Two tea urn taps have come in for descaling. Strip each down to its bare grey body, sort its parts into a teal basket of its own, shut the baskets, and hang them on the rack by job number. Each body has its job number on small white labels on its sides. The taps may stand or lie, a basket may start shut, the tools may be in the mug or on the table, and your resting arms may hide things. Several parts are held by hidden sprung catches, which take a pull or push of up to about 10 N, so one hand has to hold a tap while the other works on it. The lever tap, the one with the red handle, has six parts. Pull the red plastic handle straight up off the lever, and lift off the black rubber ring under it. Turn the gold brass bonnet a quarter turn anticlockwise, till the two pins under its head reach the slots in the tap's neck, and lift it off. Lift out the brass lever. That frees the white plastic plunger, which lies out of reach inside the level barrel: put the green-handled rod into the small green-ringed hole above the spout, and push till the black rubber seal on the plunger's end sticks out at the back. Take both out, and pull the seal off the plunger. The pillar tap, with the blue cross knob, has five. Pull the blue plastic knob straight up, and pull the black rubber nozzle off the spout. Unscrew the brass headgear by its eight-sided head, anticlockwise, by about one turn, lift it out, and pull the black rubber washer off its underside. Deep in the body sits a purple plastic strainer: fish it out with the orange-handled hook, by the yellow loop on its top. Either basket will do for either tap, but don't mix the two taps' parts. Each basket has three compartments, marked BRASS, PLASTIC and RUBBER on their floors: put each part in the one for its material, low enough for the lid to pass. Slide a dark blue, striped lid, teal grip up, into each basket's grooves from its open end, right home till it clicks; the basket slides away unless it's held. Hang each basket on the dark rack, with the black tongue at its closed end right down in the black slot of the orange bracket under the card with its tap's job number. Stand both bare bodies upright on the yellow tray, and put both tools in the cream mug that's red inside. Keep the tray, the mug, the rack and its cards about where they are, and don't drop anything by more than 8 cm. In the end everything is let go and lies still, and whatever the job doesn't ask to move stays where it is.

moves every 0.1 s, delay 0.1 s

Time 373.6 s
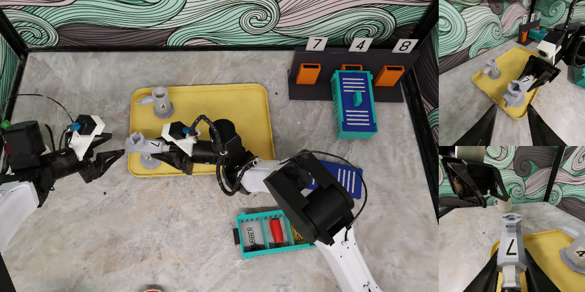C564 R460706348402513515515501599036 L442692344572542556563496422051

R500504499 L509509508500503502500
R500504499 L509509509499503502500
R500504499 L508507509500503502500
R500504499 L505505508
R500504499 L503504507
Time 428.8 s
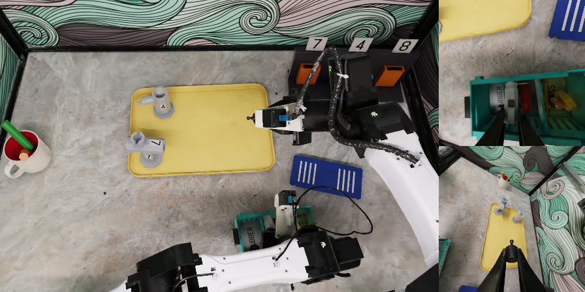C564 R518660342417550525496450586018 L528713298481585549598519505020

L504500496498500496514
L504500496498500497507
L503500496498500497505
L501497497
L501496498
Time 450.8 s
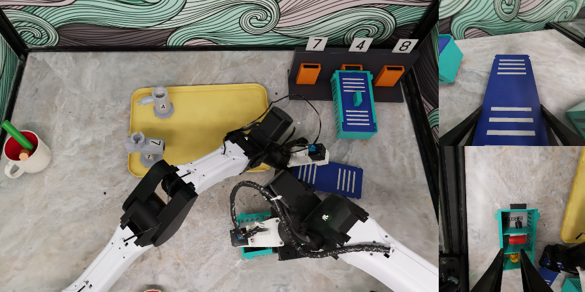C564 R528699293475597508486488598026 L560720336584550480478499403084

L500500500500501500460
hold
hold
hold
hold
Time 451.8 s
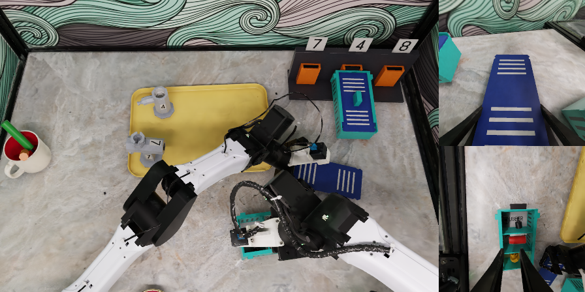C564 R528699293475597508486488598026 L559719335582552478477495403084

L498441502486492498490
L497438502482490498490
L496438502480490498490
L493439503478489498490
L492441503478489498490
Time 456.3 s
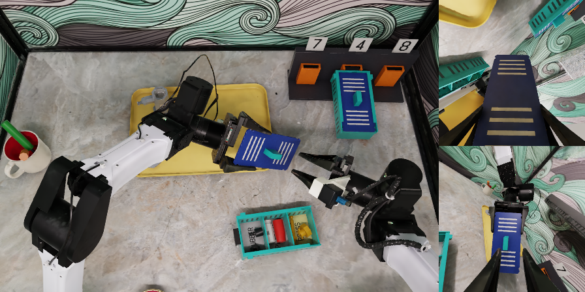C564 R539676326413509548530433568035 L523684335594529480534438571084

R498503497 L496478495502500496490
R498504498 L497479496503500496490
R499504498 L499485498502501497490
R500503499 L500494499
L500502500
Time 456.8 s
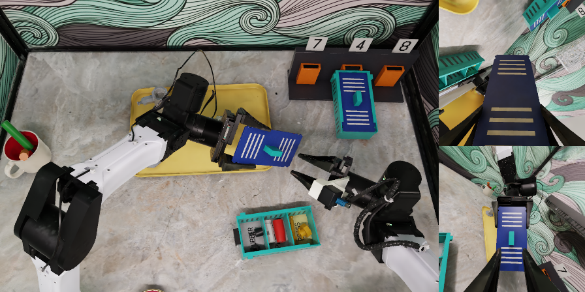C564 R538676325412508548531434568035 L522678334595526481532435569084

L500504501
L500504501
L500504501
L500504501
L500504501
L500503501
L501503501
L501502501
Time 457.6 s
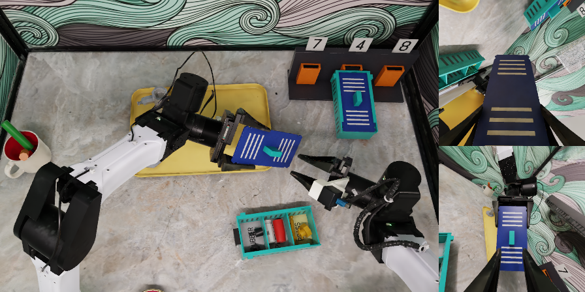C564 R538676325412508547530434568035 L522678334595526480532436570084

L501502501
L501502501
R493505508500501502500 L501502501
R486509515500501504500
R488507514501502503500
R489499517504504503500
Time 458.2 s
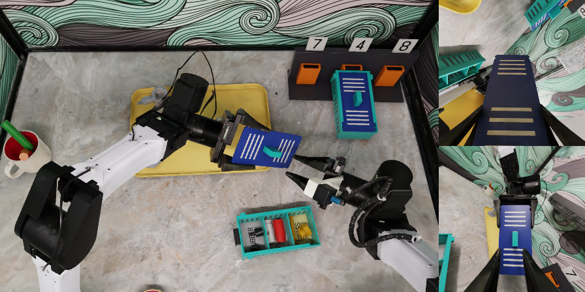C564 R535681326411509545530437572035 L522678334595526480532436570084

R490491518507504502500
R488494519505504502500
R493491517505504501500
R494486517506504501500
R494487517506504501500
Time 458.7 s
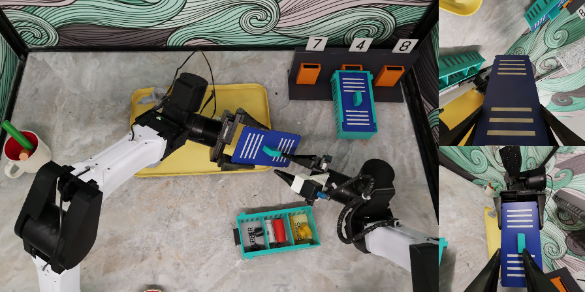C564 R531684329411508545531438572035 L522678334595526481532436570084

R493490516505504501500
R493492516504504501500
R493492515503503501500 L503498497
R493493515503503501500 L503498496
R493493514502503501500 L503497495
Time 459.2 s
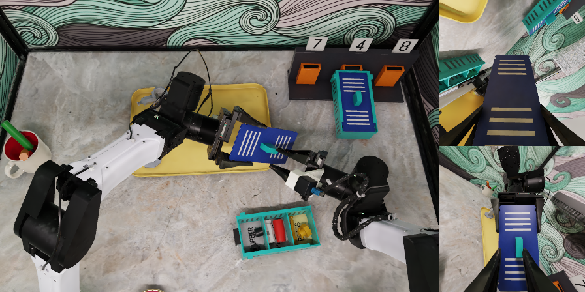C564 R529683332411506546532436570035 L521679336595527483531436571084

R495493513502503500500 L504496493
R496493511502503500500 L504495492500503498490
R497493510502503500500 L504495492500503498490
R497494510502503500500 L504495492500503498490
R497494510502503500500 L504496492500503498490
R497494510502503500500 L504496492500503498490
R497494510502503500500 L504496492500503498490
R497494510501503500500 L504496492500503498490
R497494510501503500465 L504496492500503498490
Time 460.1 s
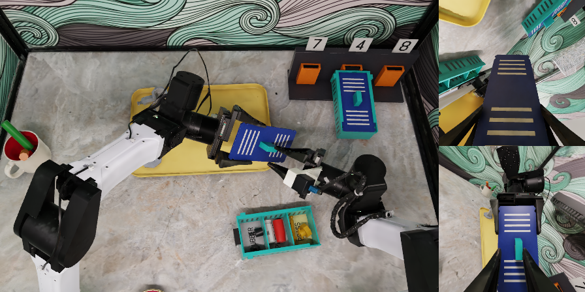C564 R528683333411506546532435570035 L520679337595528484530436571084

R497494510501503500465 L504496492500503498490
R495498505499501500486 L504494493501503498490
R496498506 L504495491500503498490
R496498506 L504495491500503498490
R497498506 L504495491500503498490
R497498506 L504495491500503498490
R497498506 L504495491500503498490
R497498506 L504495491500503498490
R497498506 L504495491500503498490
R497498506 L504495491500503498490
R497498506 L504495491500503498490
R497498506 L504495491500503498490
R497498506 L504495491500503498490
R499496502500502500540 L504495491500503498490
R501494499500502500540 L504495491500503498490
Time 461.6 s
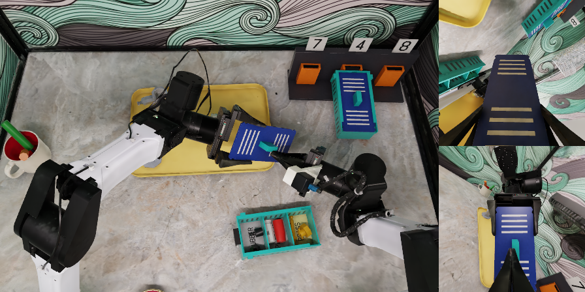C564 R528682334412505547532435568007 L520680337595528485530436571084

R504492498500502500535 L503496490499504498490
R506492500501503500511 L502497489498504499490
R507492499501503500505 L498500499
R507493497 L490502512500495502490
R508493495 L491502512500495502490
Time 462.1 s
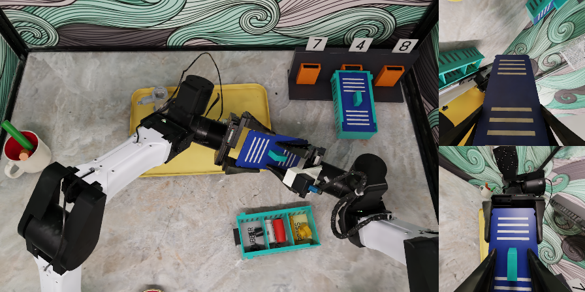C564 R527681332411505546532435569049 L524678331594524477534435568084

R509492494 L492503510500495502490
R508493496 L494503508500496502490
R506495498 L497502505500497502490
R505497499 L499502502500497502490
R505497500 L500501502
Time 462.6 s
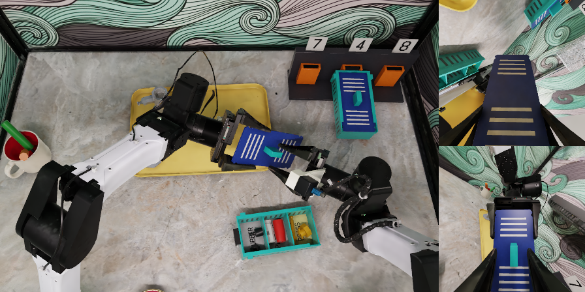C564 R528679331412506547533435569049 L522678334595525479532436569084

R505497500
R505496500
R504496499 L500498499
R502497499
hold
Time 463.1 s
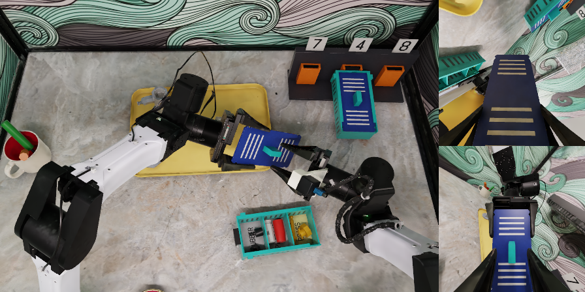C564 R530679331413505548534435568049 L522679334595526481532436570084

hold
hold
hold
hold
hold
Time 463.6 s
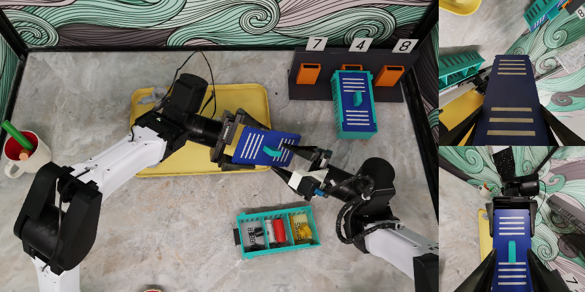C564 R530679331412505548533435568049 L522678334595526481531436570084

R498502504
R496505507
R494506510
R494504511501500501500
R494499512503500501500
R493495513504500502500
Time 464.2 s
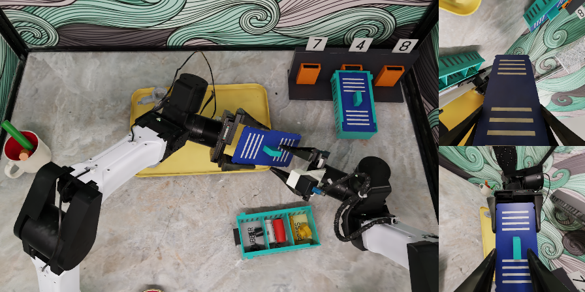C564 R530683332412507548533437570049 L522678334595526481531436570084

R493494513504500502500
R493495513504500502500
R494494511503501501500
R494493509503501501500
R496493507
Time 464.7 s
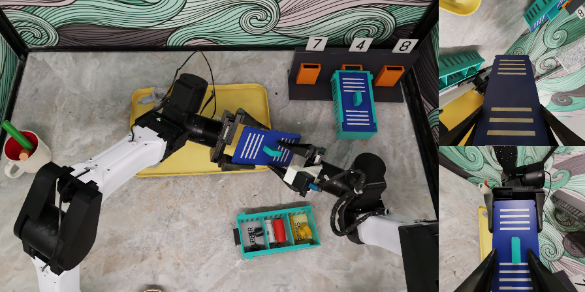C564 R528684334412506547533436569049 L522678334595526481531436570084

R496493507
R497494507
R497494507
R497495506
R499497504
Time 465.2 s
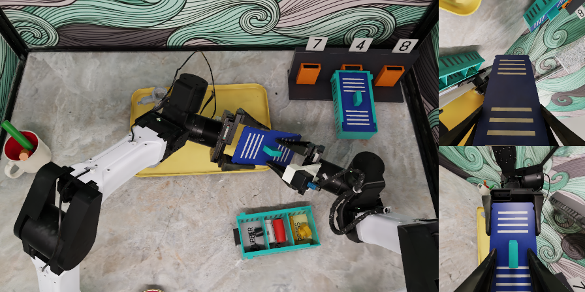C564 R527683335412505547533435568049 L522678334595526481531436570084

R499499502
hold
hold
hold
hold
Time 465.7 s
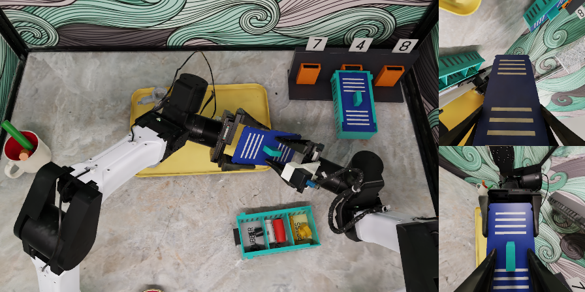C564 R527682336412504548534435568049 L522678334595526481531436570084

R500500500500499500460
R500500499500499500460
R500500499500500500471
R501500500500500500489
R501500500500500500489
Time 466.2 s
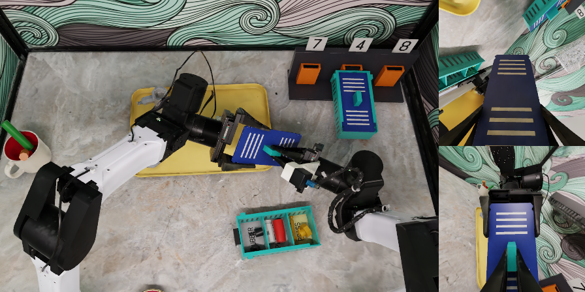C564 R527682336412504547533435568012 L522678334595526481531435570084

R501500500500500500490
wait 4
L500501500500501500514
L500501500500501500510
L500501500500501500509
hold
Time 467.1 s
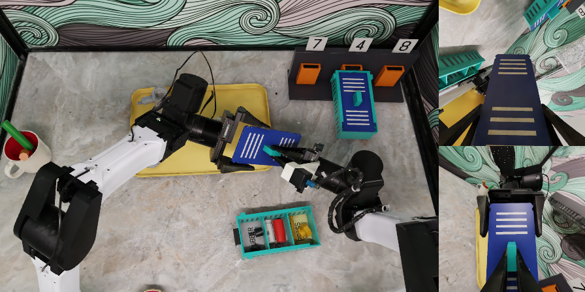C564 R527682336412504547533435568012 L522678334595526481532436570092

hold
L501500502
L501500502
L501500502
L494502508
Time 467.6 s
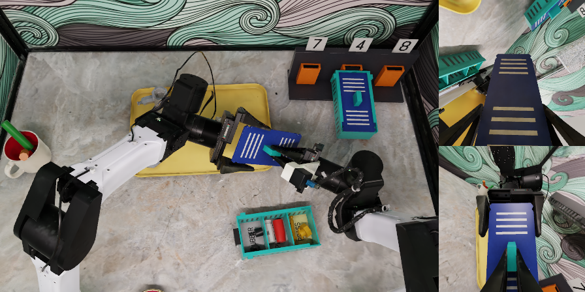C564 R527682336412504547533435568012 L522678334595526480532436569092

L486505514
L480509519
L476515521
L468511514
R499500498 L462503505
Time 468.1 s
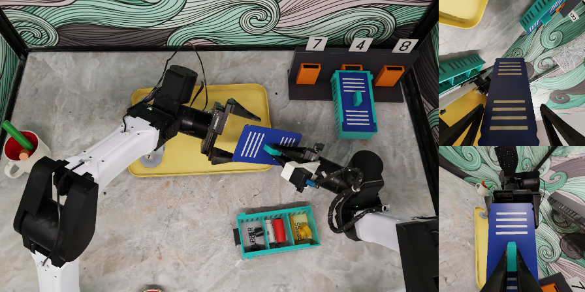C564 R527682336413504548534435568012 L516678340595525482531434569092

R499500498 L457497497
L468494494
L468489487
L466486481
L459484478
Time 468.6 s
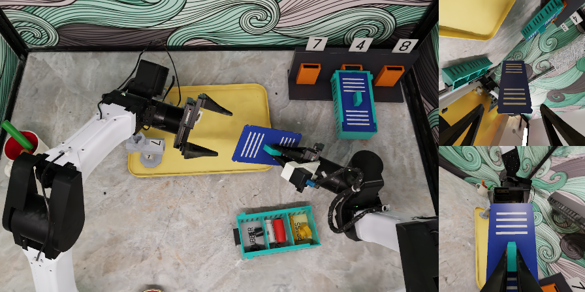C564 R527682336412504548534435568012 L501679342595527482531435570092

L468484481
L472487479505503499500
L475490473511506500500
L478492470517508500500
L479494471521509500500
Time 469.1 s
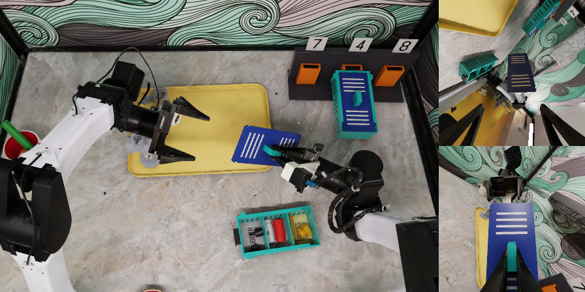C564 R527682336412504548534435568012 L490676337594527482533430563092

L480499472523509501462
L481505471524509503462
L484510469524510504481
L486512469525510504500
L488513470525509504500
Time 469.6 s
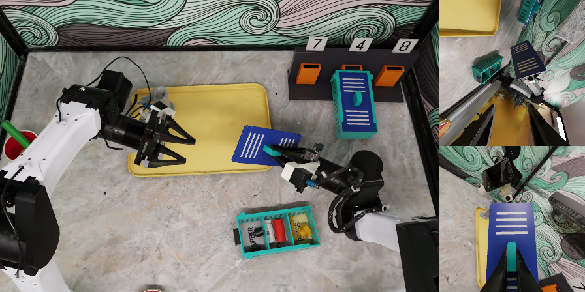C564 R527682336412504548534435568012 L484674329593532481537414534055

L489514472525509504500
L493515475526509503500
L496517477527509503500
L498519477527509503500
L501519477528509503500
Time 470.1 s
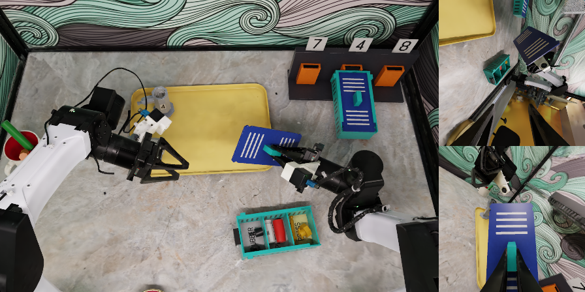C564 R527682336412504548534435568012 L481677319590540483540409502055

L504519479529509503500
L505520481529509503500
L506521484529509503500
L506522486529508503500
L507522488529508503500
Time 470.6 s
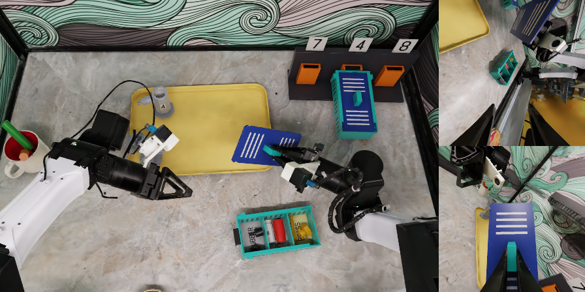C564 R527682336412504548534435568012 L483682310588546486540414467055

L508521489529508503500
L509521491530507503500
L510521491530507502500
L510521493531507502500
L511520495531507502500
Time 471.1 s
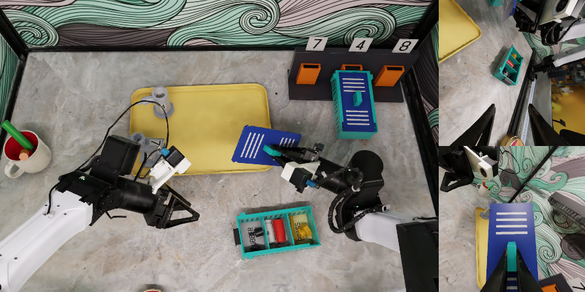C564 R527682336412504548534435568012 L487689302586551491535431437055

L512519497532506501500
L512519497532506501500
L512518499532506501500
L513517501533505500500
L513515502531505500500
